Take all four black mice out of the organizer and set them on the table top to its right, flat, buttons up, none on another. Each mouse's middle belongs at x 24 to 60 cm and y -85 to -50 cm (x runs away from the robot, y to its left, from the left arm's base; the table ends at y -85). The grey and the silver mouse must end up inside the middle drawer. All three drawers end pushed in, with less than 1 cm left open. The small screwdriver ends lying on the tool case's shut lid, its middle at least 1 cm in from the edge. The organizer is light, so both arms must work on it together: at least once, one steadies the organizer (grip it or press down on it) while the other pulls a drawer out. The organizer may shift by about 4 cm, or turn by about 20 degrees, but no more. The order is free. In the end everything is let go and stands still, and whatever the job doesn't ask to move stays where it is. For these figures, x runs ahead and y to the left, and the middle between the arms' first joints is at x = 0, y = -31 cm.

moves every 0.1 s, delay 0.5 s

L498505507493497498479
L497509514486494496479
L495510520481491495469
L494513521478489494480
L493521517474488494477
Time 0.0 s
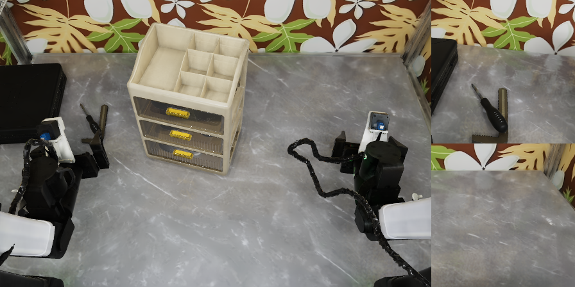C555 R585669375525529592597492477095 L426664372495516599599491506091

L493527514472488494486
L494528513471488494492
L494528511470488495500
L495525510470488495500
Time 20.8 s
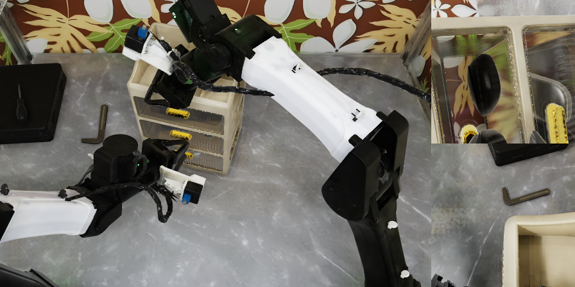C555 R469633374431569520528500596041 L484667365562535570478594473032

R505514500496502496500 L498488508504497498500
R505512499496502496500 L499490506503498498500
R505511499496502496500 L499493504502499499495
R505510498496501496500 L500498501501500499495
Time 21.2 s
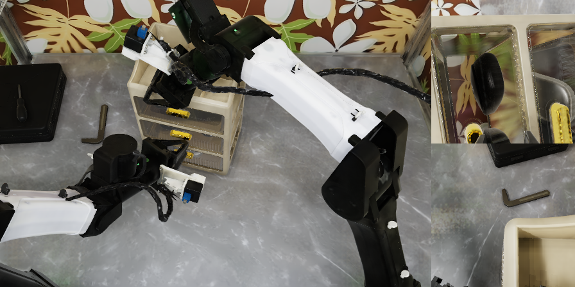C555 R469633375430569520528499596041 L484666366562534571479594473026

R505510498497501497500 L502507494498502501490
R505510498497501497500 L502508493498503501490
R505510498497501497500 L502506494498502501491
R505510498497501497500 L502504495499502501493
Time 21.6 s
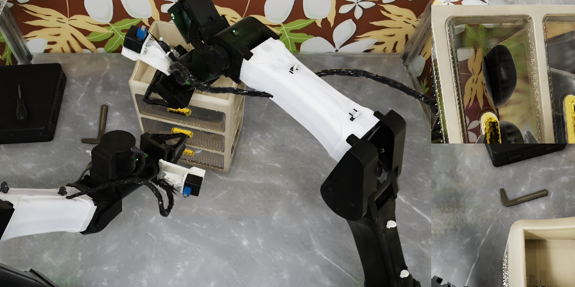C555 R469634375431569521528499596041 L483661369559528576483596478024

R505510498497501497500 L502503495499502500494
R505510498497501497500 L502504495499502500495
R505510498497501497500 L501503496499502500495
R505510498497501497495 L501503496499502501505
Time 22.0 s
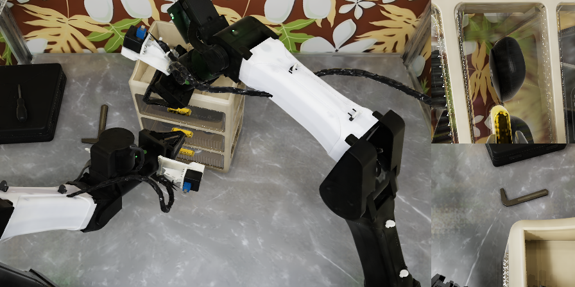C555 R469634375431569521528500596041 L483662369559529575482596477012

R505510498497501497495 L501503497
R505510497496501497490 L502503496
R505510496496500497490 L501503497
R505510495495500497490 L501503497
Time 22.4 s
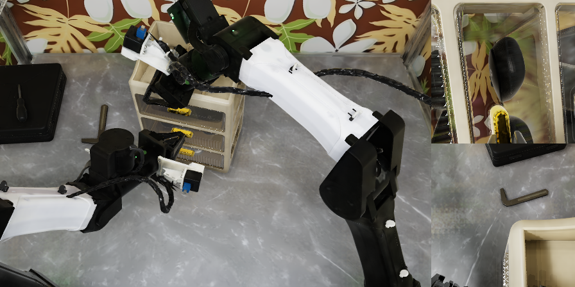C555 R469634376431569521529499596040 L483662369559529575482596477012

R504509493495500497490 L501503498
R504509492495500497490 L501503498
R504509492495499497490 L501503498
R504509492495499497491 L502503498
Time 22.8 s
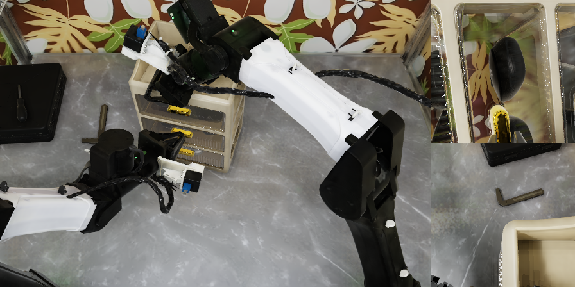C555 R469634377432569523530498595029 L483662369559529575482596477012

R504509492495499497493 L502503498
R503509491495499497494 L501503499
R503509491495499497495 L500503499
R503509491495499497495 L501503499
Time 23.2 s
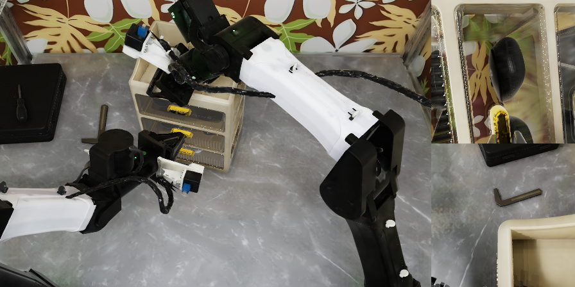C555 R469634377432569524531498595015 L483662369559529575482596477012

R503509491495499497495 L501503499
R503509491496499497505 L500503499
R503509491495499497500 L500503499
R503509491495499497500 L498503490
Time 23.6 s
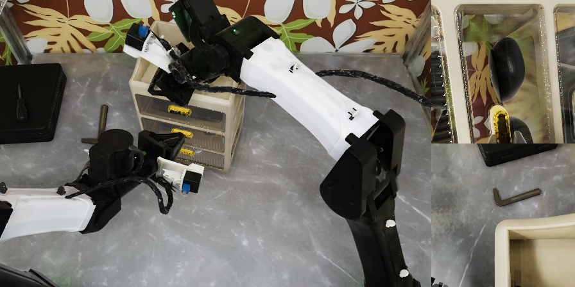C555 R469634378432569524531498595010 L483662369560529575482596477012

R503509491495499497500 L495503480
R503509491495499497500 L491503467
R503509491495499497500 L488504460
R503509491495499497500 L490503467
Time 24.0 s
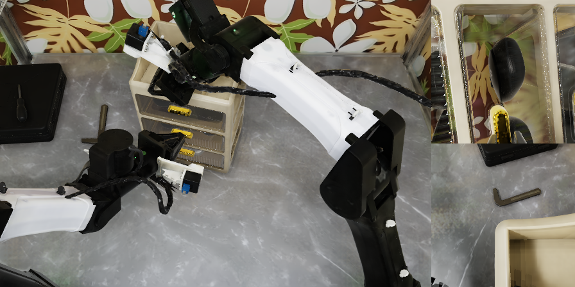C555 R469634378432569524531498595010 L483662369560529575482596477012

R503509491495499497500 L490503467
R503509491495499497500 L490503468499497500500
R503509491495499497500 L490504468499497500500
R503509491495499497500 L493504479499497500500
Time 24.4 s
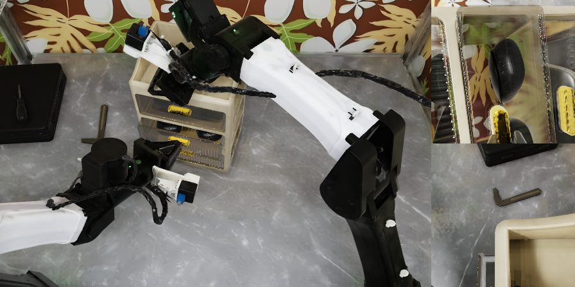C555 R469634378432569524531498595010 L480662358561529574481596478012

R503509491496499497500 L494504484499497500500
R503509491495499497500 L494502486
R503509491495499497500 L494503485
R503509492495499497500 L494504486
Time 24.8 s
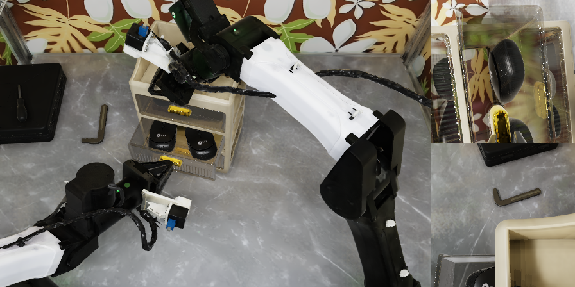C555 R469634378432569524531498595010 L477662348561529574481596478012

R503509491496499497500 L495503490
R503509491495499497500 L496501493
R503509491495499497500 L496500494
R503509492495499497500 L496500493
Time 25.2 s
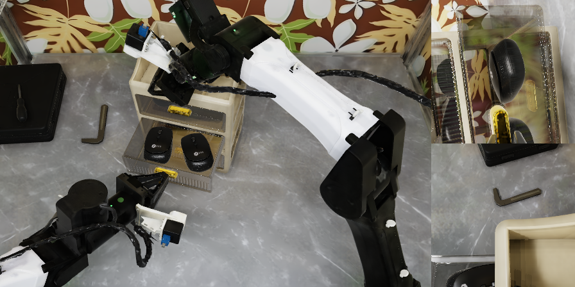C555 R469634378432569524531498595010 L476662343561528574481596479012

R503509491495499497500 L496501493
R503509492496499497500 L496501495
R502509495497500497500 L497501498500497499500
R502509497498500497500 L497501500500497499500
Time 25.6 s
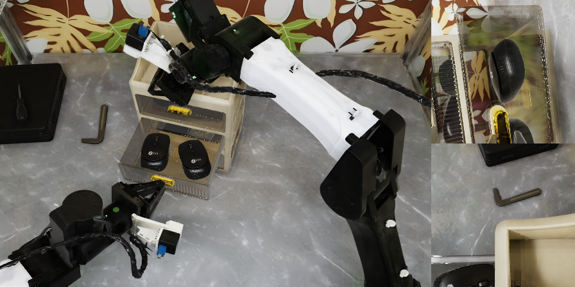C555 R469634378432569524531498595010 L475662339561528574481596479012

R502509498498500497500 L497500501500497499500
R502509498498500497500 L497500501500497499500
R502509498498500497500 L497500501500497499500
R502509498498500497500 L497500501500497499500
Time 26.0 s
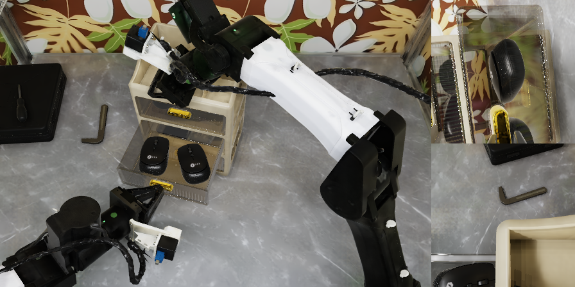C555 R469634376431570521529500596009 L474662337562528574481596479012

R502509499498501497500 L497501502
R502509499498501497500 L498500502
R502508499 L498501502
R502508499 L497503502499498501505
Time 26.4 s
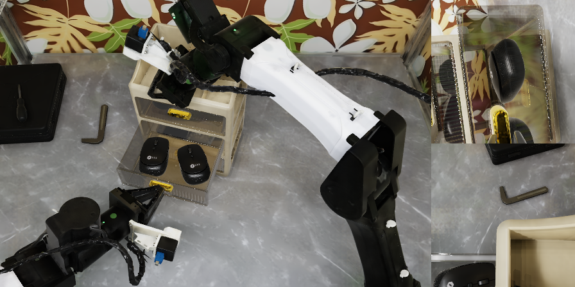C555 R469634375431570521529500596009 L474662337561528574481596479012

R502508499 L497502502
R502509499 L497503502499498501505
R502509499 L497504501498498501505
R502509499498501497500 L498505501
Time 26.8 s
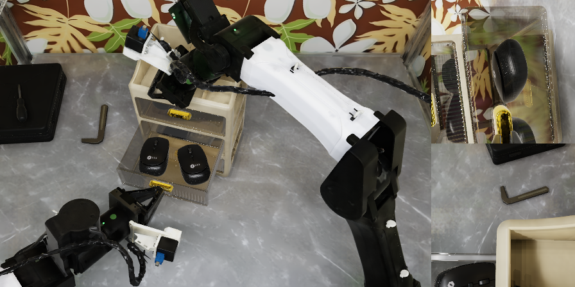C555 R469634375431570520529501596009 L474661337561527574482596479007

R502509499 L498505501498499502505
R502509499 L498505501
R502508499 L498505500
R502508499 L498501514498500502515
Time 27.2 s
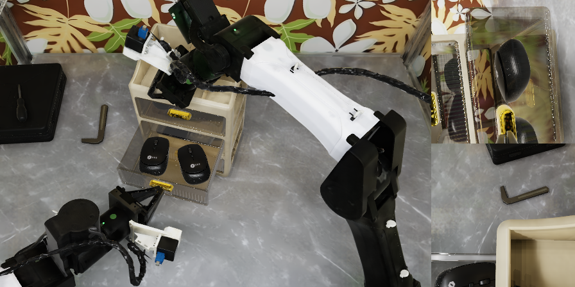C555 R469634375431570520529501596009 L474660337562526574483597480001

R502509499 L497496525499500502515
R502508499 L497492531500500501510
R502508499 L501488521503502499500
R502508499 L503485515504504498515
R502509499 L503484515504504498515
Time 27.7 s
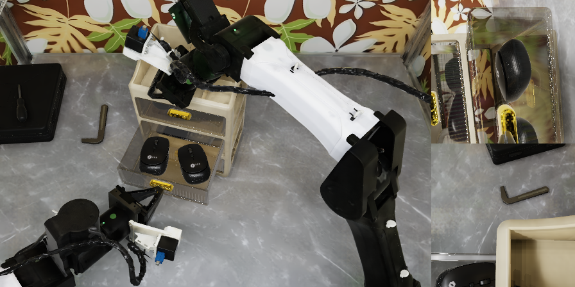C555 R469634375431570520529501596009 L474661337561527574483596479005

R502509499 L503480518505503498508
R502509499 L504475518507502497500
R502509499 L505474515508502497500
R502509499 L504473514509502496500
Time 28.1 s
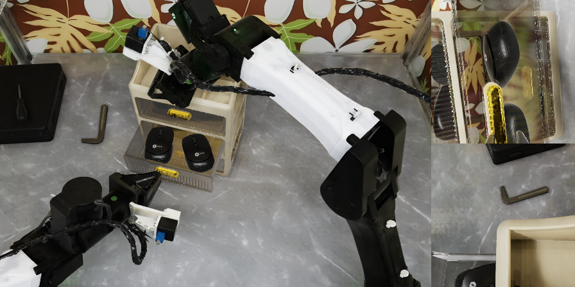C555 R469634375431570520529501596009 L472663345558533574481594473022

R502509499498501497500 L504473515509502496500
R502509499 L503472516510502496500
R502509499498501498500 L504471516510502496500
R502509499 L504471512510502496500
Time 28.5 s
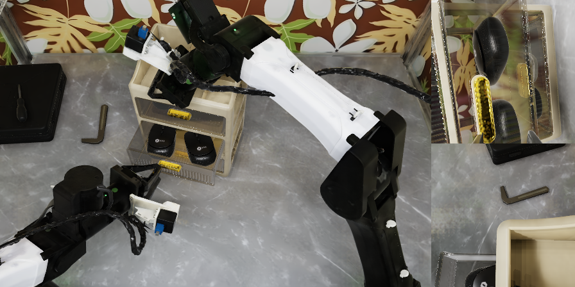C555 R469634375431570520529501596009 L472664349558536573479593470030

R502509499498501497500 L505471509510503496500
R502509499498501497500 L505473507510502496500
R502509499498501497500 L505475507510502497500
R502509499498501497500 L505475507510502497500
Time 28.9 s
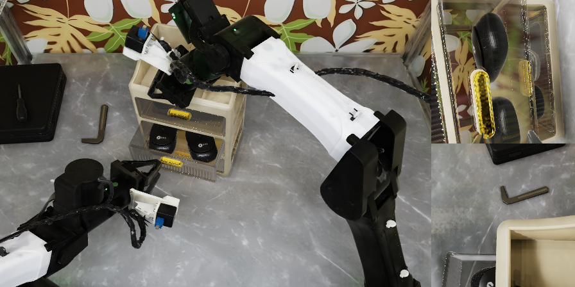C555 R469634375431570520529501596009 L471664352557537573479593469030

R502508499498501497500 L505475507510502496500
R502508499498501497500 L505475506509502496500
R502509499498501497500 L505475506509502496500
R502508499498501497500 L504478505507502496500
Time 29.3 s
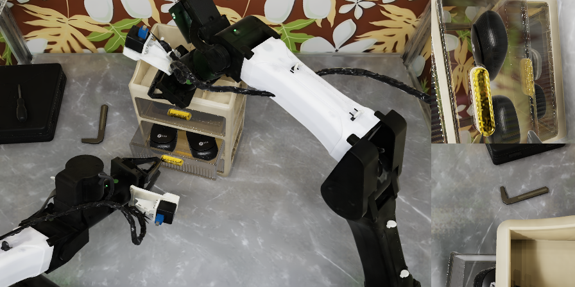C555 R469634375431570521529500596009 L471664352558538573479593469030

R502509499498501497500 L503485503505501497500
R502509499498501497500 L501492501503501498500
R502509499498501497500 L501497500
R502508499498501497500
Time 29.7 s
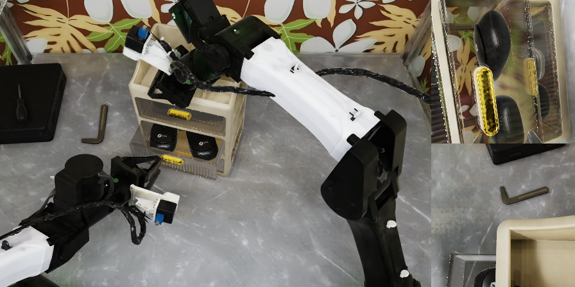C555 R469634375431570521529500596009 L472662353558535573479594472030

R502509499498501497500
R502509499498501497500 L499502499
R502509499498501497500 L499502499
R502509499498501497500 L499503499
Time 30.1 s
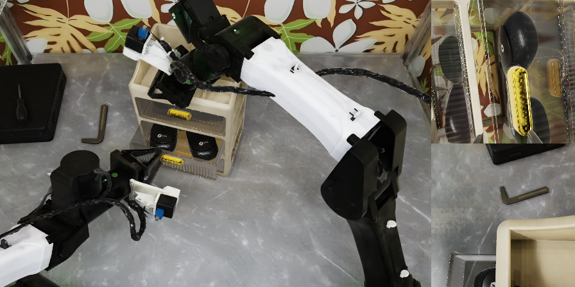C555 R469634375431570521529500596009 L473657354560529574481596477030

R502508499498501497500 L499504499
R502509499498501497500 L499504499
R502509499498501497500 L499504499
R502509499498501497500 L499504499
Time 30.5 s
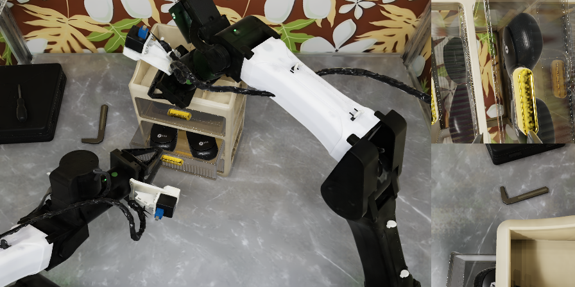C555 R469634375431570521529500596009 L473657354561528574482596478030

R502506499498501497500 L500506493499498500500
R502504499498501497500 L501508486500496500500
R502504499498501497500 L507515483502491498500
R502504499 L513520485503487497500
R502504499 L510516499503486496500
R502503499 L503505513504485496500
R502504499 L497492523506487494500
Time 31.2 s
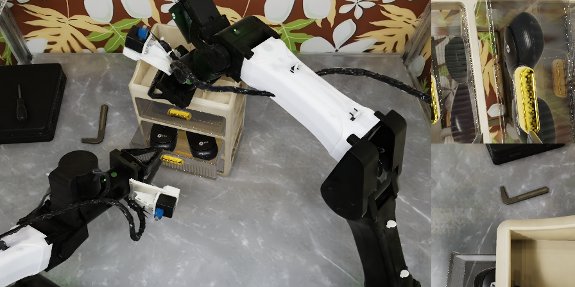C555 R469634375432570520529501596009 L473657353560528575482596479030

R502504499 L500483523506491493500
R502503500 L502483518505495493500
R502503500 L502482513505496494500
R503503500 L501485508504497495495
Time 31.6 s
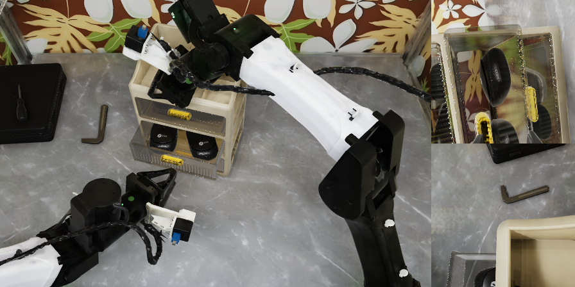C555 R469634375432570520529501596009 L479667348556532577479595476030

R503504500 L501488505503498496495
R503503500 L501490505503498496500
R502503500 L500491505502498496500
R502504500 L500492504502498497500
